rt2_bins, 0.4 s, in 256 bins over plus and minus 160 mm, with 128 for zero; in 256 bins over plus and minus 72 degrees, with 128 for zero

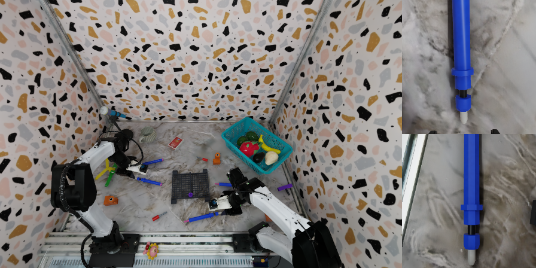R 123 -159 75, -10 46 -88, 98 22 1, 38. L 299 279 77, -6 -23 -97, -97 24 0, 39. Camera -114 -55 889, 64 -1 -76, 0 -100 1

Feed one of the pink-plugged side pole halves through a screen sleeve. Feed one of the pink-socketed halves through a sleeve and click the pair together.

0 126 136 106 127 129 128 162 129 124 105 128 128 128 163
